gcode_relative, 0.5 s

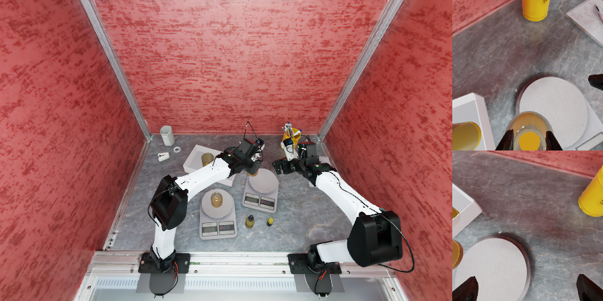R 391 -212 178, 69 25 -68, 35 -93 1, 89. L 381 -75 181, 54 -47 -70, -66 -75 0, 26. Camera -129 55 872, 65 0 -76, 0 -100 0

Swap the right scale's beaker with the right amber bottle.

T1 G91 G1 X-0.3 Y-51.8 Z0.2 A-0.1 B0.1 C-2.1 S88.8
T2 G91 G1 X-10.1 Y-47.0 Z-29.6 A0.0 B-0.1 C-2.0 S12.3
